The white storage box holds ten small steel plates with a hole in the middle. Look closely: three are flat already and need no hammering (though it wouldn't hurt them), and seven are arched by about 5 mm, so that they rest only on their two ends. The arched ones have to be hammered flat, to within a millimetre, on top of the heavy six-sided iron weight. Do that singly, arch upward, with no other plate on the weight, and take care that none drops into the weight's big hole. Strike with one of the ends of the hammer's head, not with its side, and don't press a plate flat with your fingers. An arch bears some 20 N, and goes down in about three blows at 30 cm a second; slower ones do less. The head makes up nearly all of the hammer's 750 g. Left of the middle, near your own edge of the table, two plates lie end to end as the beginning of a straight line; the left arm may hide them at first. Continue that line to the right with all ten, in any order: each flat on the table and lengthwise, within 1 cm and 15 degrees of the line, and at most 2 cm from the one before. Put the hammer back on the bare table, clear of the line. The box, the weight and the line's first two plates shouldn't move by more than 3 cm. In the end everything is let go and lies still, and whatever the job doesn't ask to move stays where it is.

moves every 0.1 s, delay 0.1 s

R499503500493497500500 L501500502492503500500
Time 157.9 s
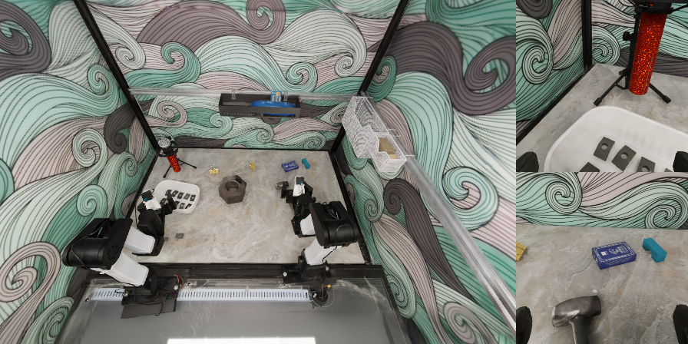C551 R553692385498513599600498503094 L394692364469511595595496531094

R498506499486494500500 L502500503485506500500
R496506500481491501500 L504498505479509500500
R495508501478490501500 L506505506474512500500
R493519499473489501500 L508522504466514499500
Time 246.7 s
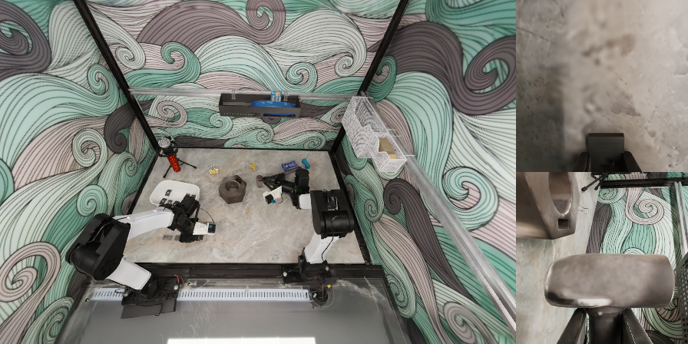C551 R515687385414520546486402515020 L440725327522598500500500400022

L501500496498502497490
L501500496498501497490
L501500496498501497490
L501500497
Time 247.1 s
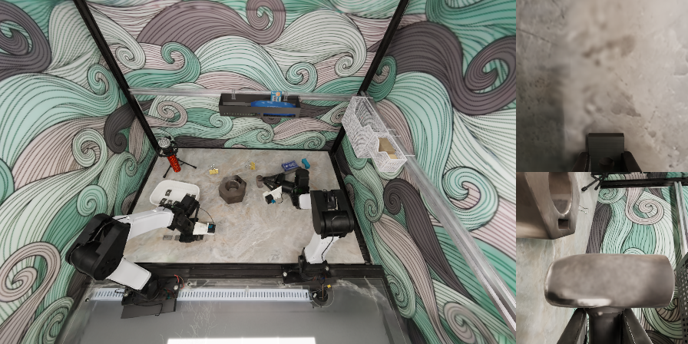C551 R515687385414520546486402515020 L440725327523597500500500400022

L501500497
L501500497
L500500497
L500501497
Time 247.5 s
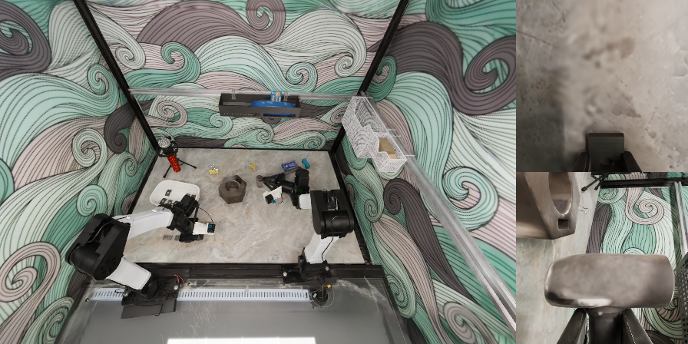C551 R515687385414520546486402515020 L441724327524597500499500400022

L500501497
L500501497
L500501497
L499501497499500501514
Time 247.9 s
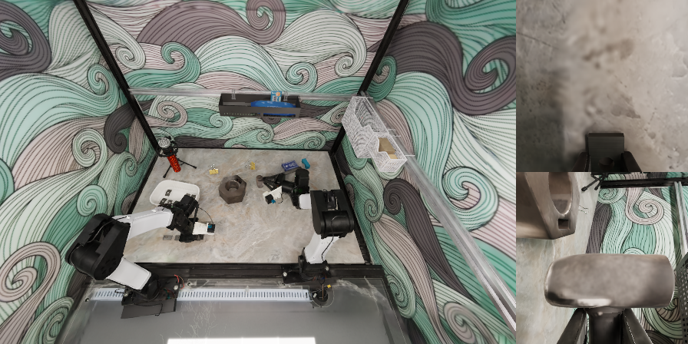C551 R515687385414520546486402515020 L441724327525597500499500400022

L499501497499500501514
L499500498499500501511
hold
L499500502
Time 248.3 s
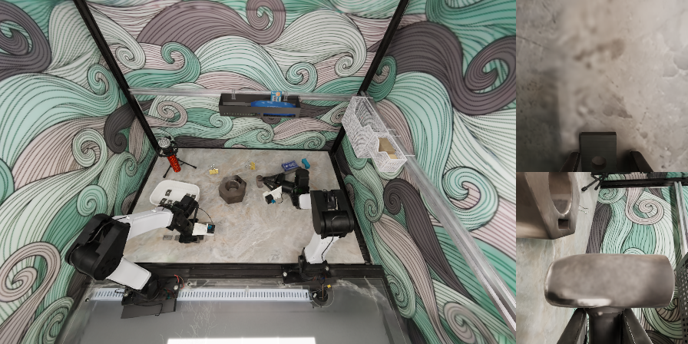C551 R515687385414520546486402515020 L441725326525597498499498400034

L500500502
L499480503501498501500
L498460504501495501500
L497445506500487502500
L497436509501480503500
L489446510498474504495
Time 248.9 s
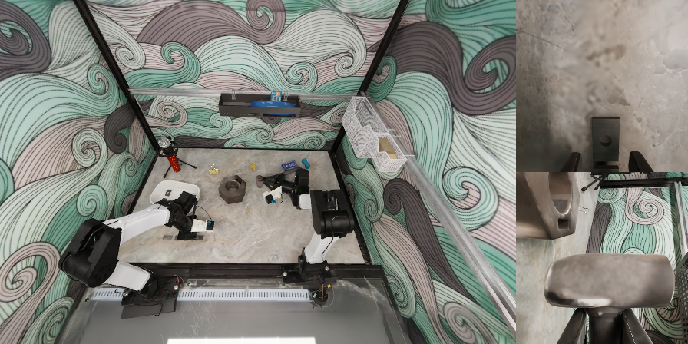C551 R515687385414520546486402515020 L441713329525597502506500400034

L481459510495471505495
L473474516495471505500
L468482524496471505500
L466489529497472505500
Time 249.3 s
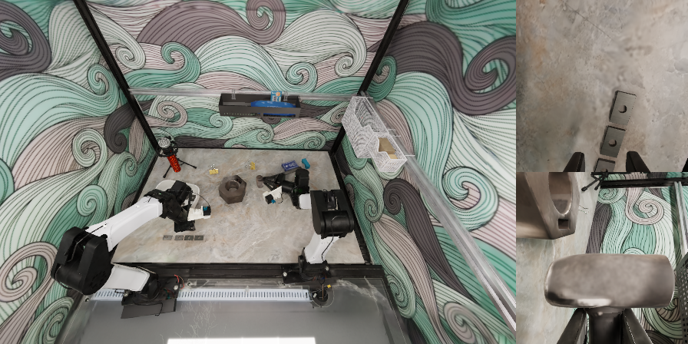C551 R515687385414520546486402515020 L435704334522598504532497405030

L467492532497474505500
L468492534498475505500
L468491536499475504500
L468491536500475504500
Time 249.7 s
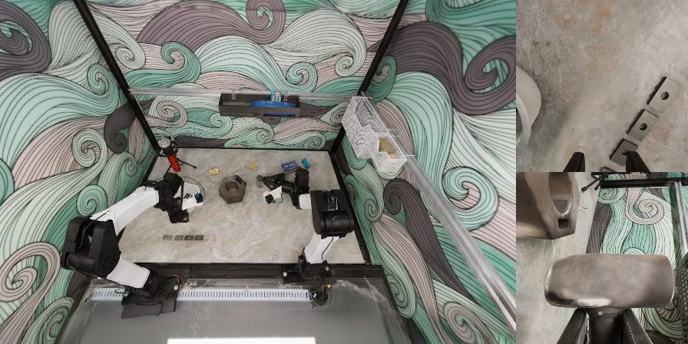C551 R515687385414520546486402515020 L426704344517598504555494417030

L467491535500475504500
L468491535499475505500
L467491535499475505500
L467491535499475505500
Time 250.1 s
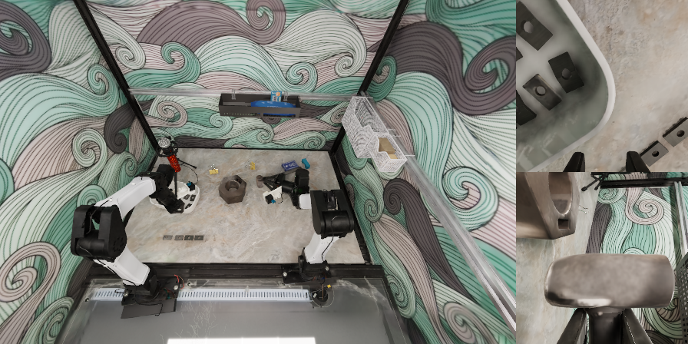C551 R515687385414520546486402515020 L416705355513599506573495432030

L466491533499475505500
L467495532499474505500
L468499530498473505500
L476509521498473505500
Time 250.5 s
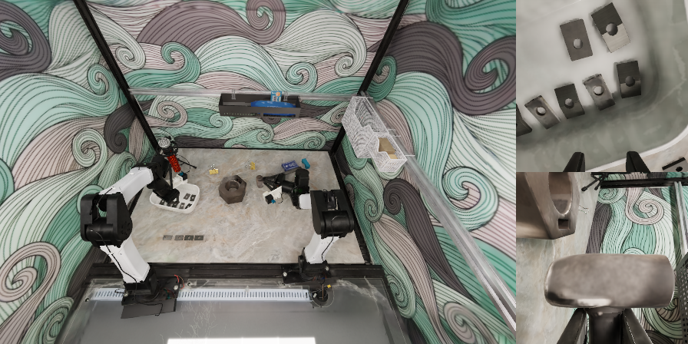C551 R515687385414520546486402515020 L407705366508599507587496451030

L483515513498475505500
L489515507499479504500
L492514506501483504500
L494513505501488503500
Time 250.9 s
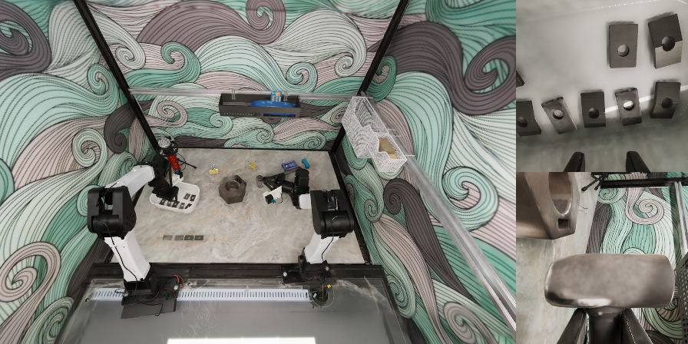C551 R515687385414520546486402515020 L404711368505600504595497469030

L494511505501491503500
L495508506502493503500
L495507505502494503500
L495507504501494503500
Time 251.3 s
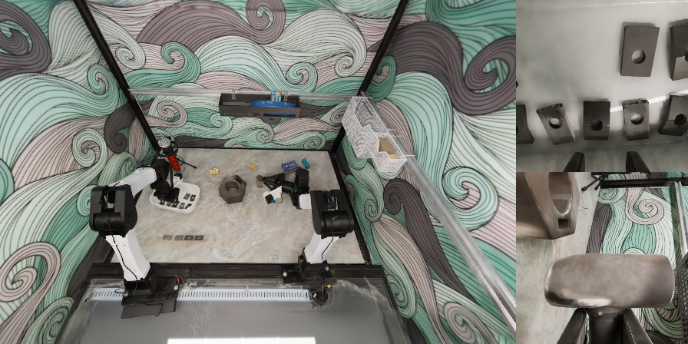C551 R515687385414520546486402515020 L404716368504600505597497474030

L496507504501495503500
L496507503501495503500
L496504502501496503500
L496500503501496503500
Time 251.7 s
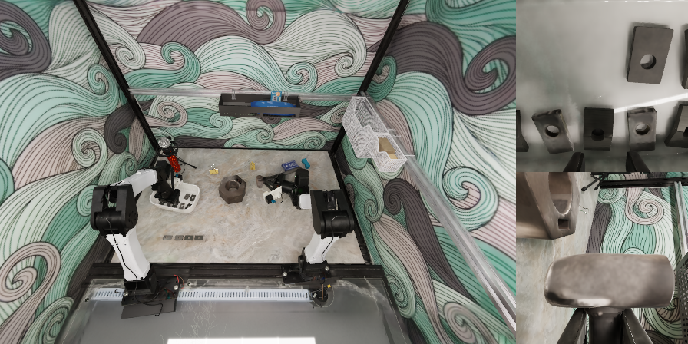C551 R515687385414520546486402515020 L404718368503600504597498477030

L496498504501497503500
L496498504501497502500
L495497503501498502500
L496497503501498502500
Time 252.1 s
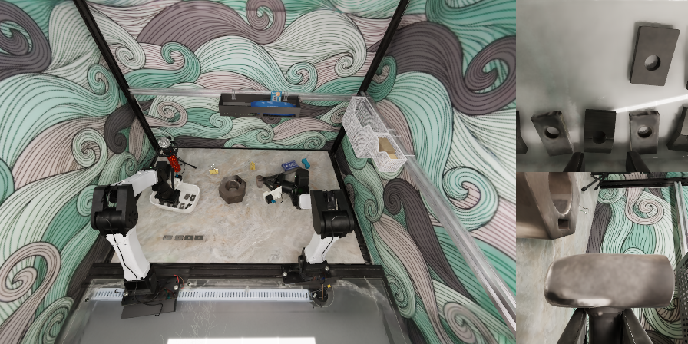C551 R515687385414520546486402515020 L403719368503600505598498478030

L497497503501498502500
L498497503
L498497503
L499497503
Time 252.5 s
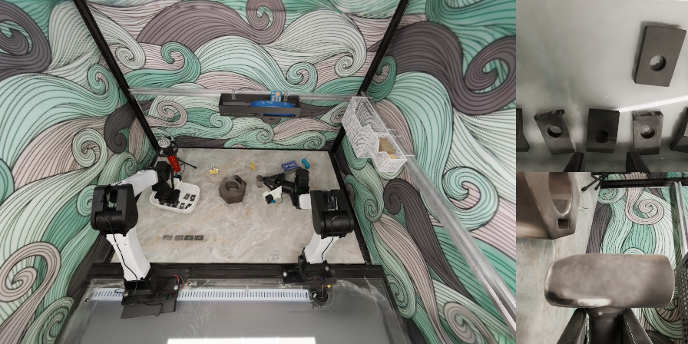C551 R515687385414520546486402515020 L403719368502600505598499480030

L500497503
L500497503
L500498502
hold
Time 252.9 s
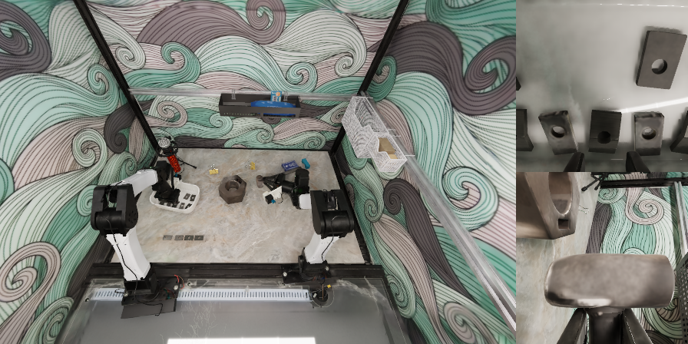C551 R515687385414520546486402515020 L403718369501600506598500480030

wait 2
L500505500
L500509501500502500500
L500512501
L500515501
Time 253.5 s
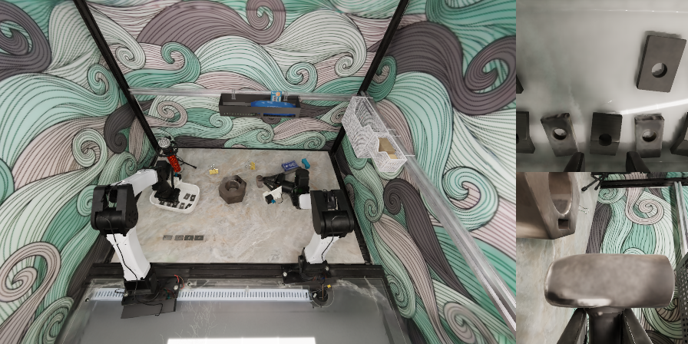C551 R515687385414520546486402515020 L403719370501600506598500480030

L500514499
L500514497
L501515495
L501516494
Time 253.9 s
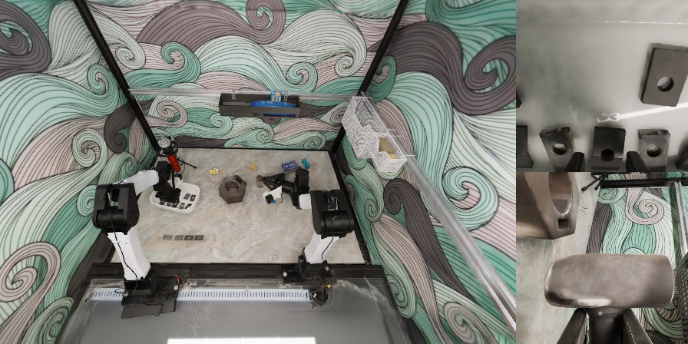C551 R515687385414520546486402515020 L402721371501600508598500480030

L500515494
L500512494
L500509494
L501508494
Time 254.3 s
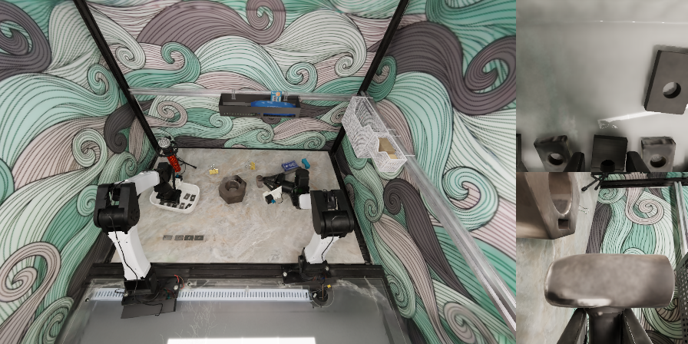C551 R515687385414520546486402515020 L403723371501600508598500480030

L501508493
L501508493
L500506494
L500504497
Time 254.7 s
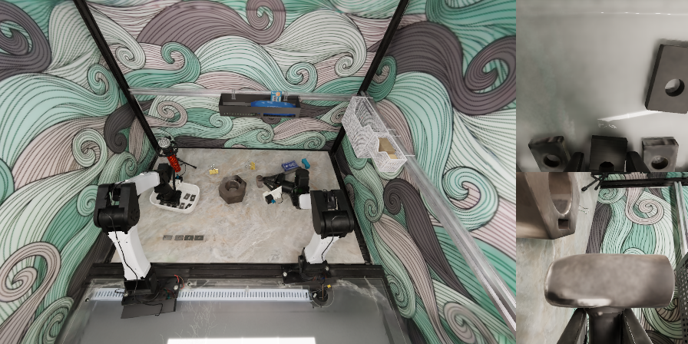C551 R515687385414520546486402515020 L403724370502600506598500480030

hold
hold
hold
hold
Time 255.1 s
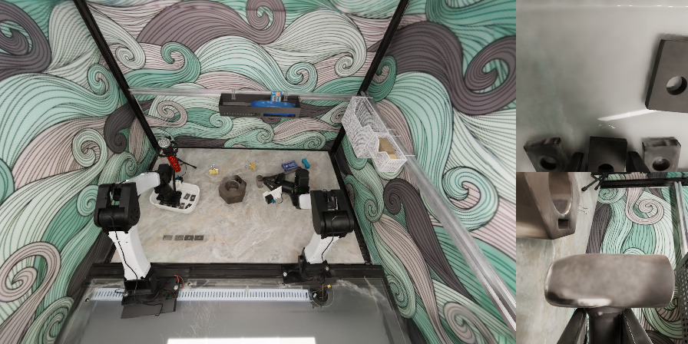C551 R515687385414520546486402515020 L403724370502600506598500479030

L500500499500500500483
L500500499500500500483
L500500499500500500490
L500500499500500500491
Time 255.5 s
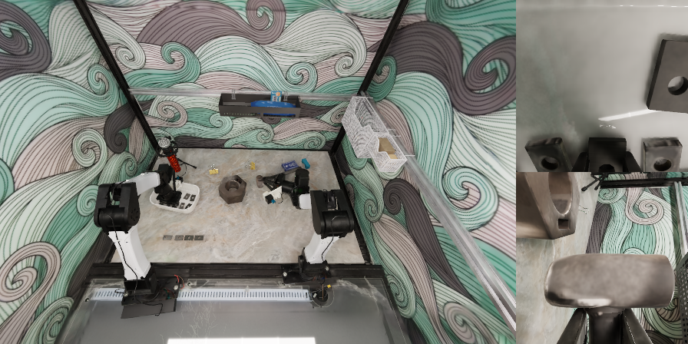C551 R515687385414520546486402515020 L402724370501600506598500479022

L500500499500500500492
L500500499500500500492
L500479499
L500458499
L500438499500502500490
L500420504504504500490
L510423505506507499490
L520435501504509499490
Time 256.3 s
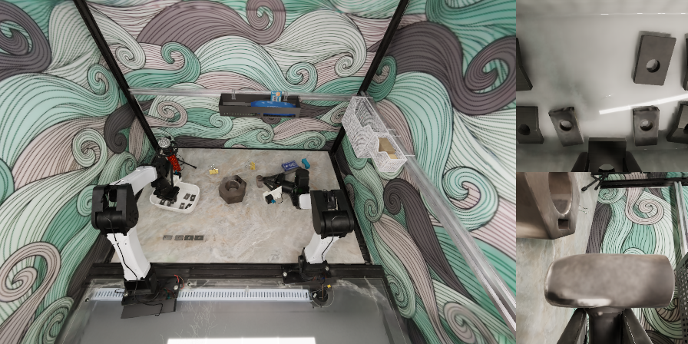C551 R515687385414520546486402515020 L402709372501600507597501476022

L532460498502509499490
L543476499501510498490
L547483501502509498490
L546484506504507498490
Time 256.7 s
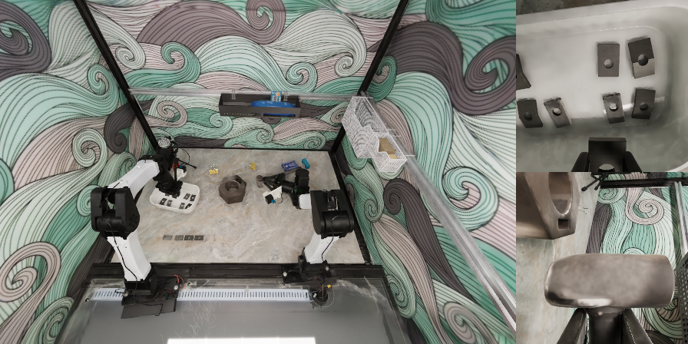C551 R515687385414520546486402515020 L413703371502600506593501464022

L545484510505505497490
L545487511505504497490
L545490511505503497490
L546493511504503497490
